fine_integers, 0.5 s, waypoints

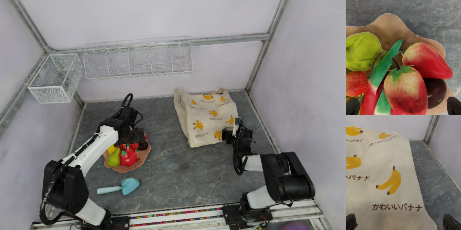R 375 -348 97, 90 -25 -34, -22 -97 13, 96. L 347 190 133, 37 3 -93, 9 -100 0, 96. Camera -121 3 873, 63 -3 -78, -9 -100 -3
37452,-34839,9729,23964,-1628,16429,9624,34706,19027,13307,-30656,-1418,-5912,9605

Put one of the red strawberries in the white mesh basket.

37460,-34840,9749,23958,-1630,16437,9623,36660,18629,10717,-30758,-1285,-6737,9054
